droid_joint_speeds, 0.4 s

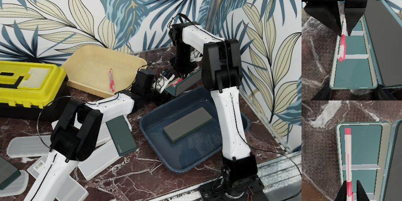R joints -2 139 123 -71 8 66, 483 -338 35, 4 -13 -99, -93 -38 1, 16. L joints -48 155 122 2 15 9, 427 -247 13, 33 -79 -52, -92 -39 1, 67. Camera -134 10 704, 61 -20 -77, -30 -95 1

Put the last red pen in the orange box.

[0.00, 0.00, -0.01, 0.01, 0.00, 0.00, 0.83, 0.00, 0.00, 0.00, 0.00, 0.00, 0.00, 0.33]
